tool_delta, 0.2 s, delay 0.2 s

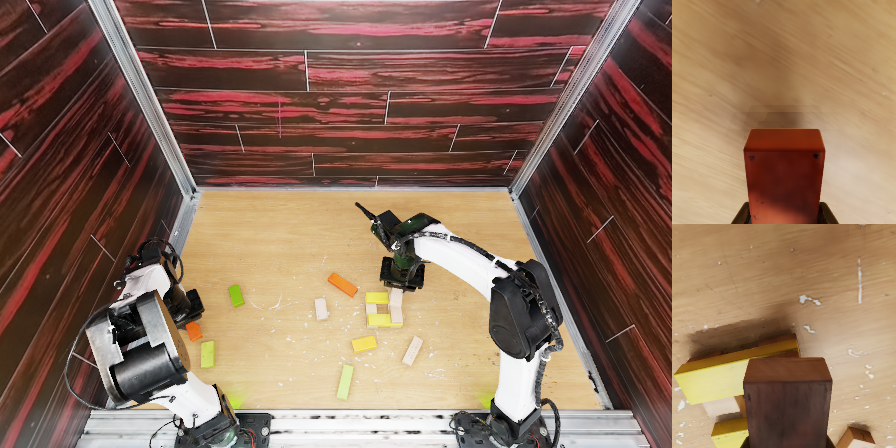R 161 789 415, 0 100 0, 98 -1 -22, 29. L -368 838 342, 0 100 -1, 85 0 52, 28. Camera 881, 0 78 62, 100 0 0

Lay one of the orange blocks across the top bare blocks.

R463447522500500476489 L498500476499500500490
